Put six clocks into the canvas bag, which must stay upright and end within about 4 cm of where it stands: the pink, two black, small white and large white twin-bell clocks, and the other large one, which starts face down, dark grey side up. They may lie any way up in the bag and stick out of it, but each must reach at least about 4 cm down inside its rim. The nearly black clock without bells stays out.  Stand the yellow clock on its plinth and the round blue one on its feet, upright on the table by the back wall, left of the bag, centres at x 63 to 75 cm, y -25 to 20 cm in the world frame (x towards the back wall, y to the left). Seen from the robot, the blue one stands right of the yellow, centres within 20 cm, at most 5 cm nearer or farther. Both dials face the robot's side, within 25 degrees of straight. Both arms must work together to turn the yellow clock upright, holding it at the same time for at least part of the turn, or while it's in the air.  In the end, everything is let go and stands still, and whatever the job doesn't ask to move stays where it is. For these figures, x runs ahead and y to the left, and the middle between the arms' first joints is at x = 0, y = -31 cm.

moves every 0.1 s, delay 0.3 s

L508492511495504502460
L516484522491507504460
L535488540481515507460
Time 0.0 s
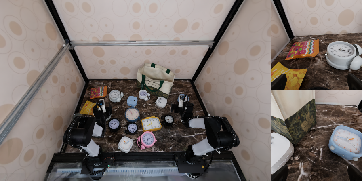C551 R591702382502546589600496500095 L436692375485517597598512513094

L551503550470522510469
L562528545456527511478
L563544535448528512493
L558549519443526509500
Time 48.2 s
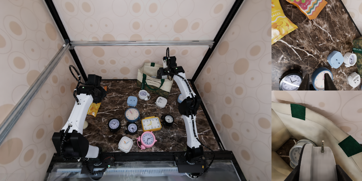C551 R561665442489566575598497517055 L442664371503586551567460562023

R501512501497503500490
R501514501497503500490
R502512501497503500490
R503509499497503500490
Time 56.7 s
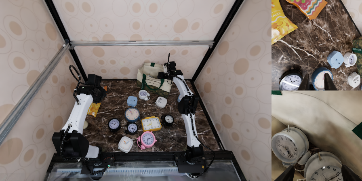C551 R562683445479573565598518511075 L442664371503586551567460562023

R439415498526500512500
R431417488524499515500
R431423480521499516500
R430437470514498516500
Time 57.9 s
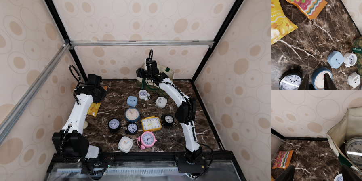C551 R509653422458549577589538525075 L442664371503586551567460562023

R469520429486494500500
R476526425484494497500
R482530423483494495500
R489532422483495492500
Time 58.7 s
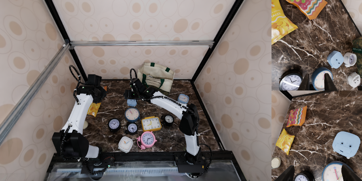C551 R487672377451571550587541527075 L442664371503586551567460562023

R517533419485495484500
R525532419486495482500
R530532420486495481500
R536530423488494479500
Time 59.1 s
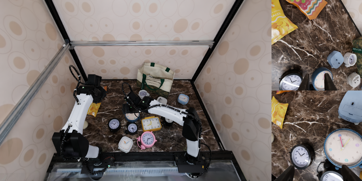C551 R486684352458584533590533529075 L442664371503586551567460562023

R541528426489494478500
R543523435491495479500
R544519443493496480500
R540517457495497482500
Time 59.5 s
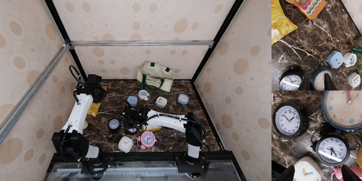C551 R492695327473594519592520533075 L442664371503586551567460562023

R537517466496497484500
R528511479498499489500
R521505488499500492500
R515500494500500495500
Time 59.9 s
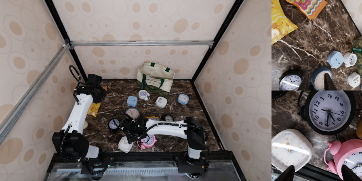C551 R501702310489599510592507539075 L442664371503586551567460562023

R513498496500500496500
R512498496500500496500
R512498496500500496500
R511498496500500497500
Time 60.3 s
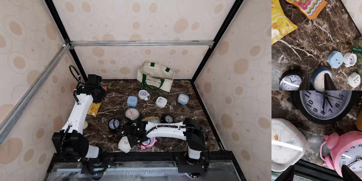C551 R504704307493599509592503539075 L442664371503586551567460562023

R508498497
R505499498
hold
hold
hold
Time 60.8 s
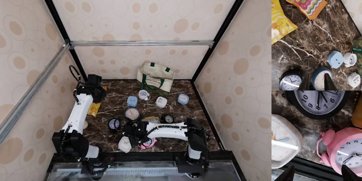C551 R507704306496599509592500539075 L442664371503586551567460562023

hold
hold
R499501500500500500460
R499500500500500500460
R499500500500500500465
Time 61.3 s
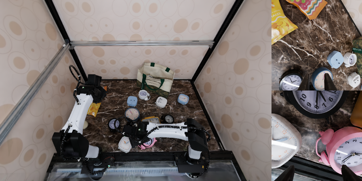C551 R507704306496600509592500539075 L442664371503586551567460562023

R499500501500500500485
R499500501500500500492
hold
hold
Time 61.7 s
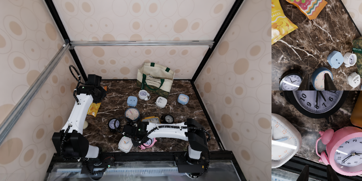C551 R507704306496600509592500539026 L442664371503586551567460562023

hold
R498503500
R496506500500502500500
R496515500
R496525500
R497535500
R498540500
R497536500
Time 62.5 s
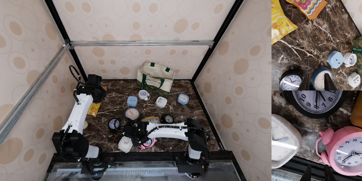C551 R507704306496599509592500538022 L442664371503586551567460562023

R495529501
R494523501
R495520501
R497519500
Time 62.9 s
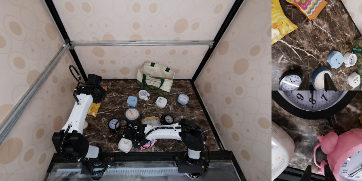C551 R508714306498600509593498538022 L442664371503586551567460562023

R499519500
R499516500
R500513500
R500511500
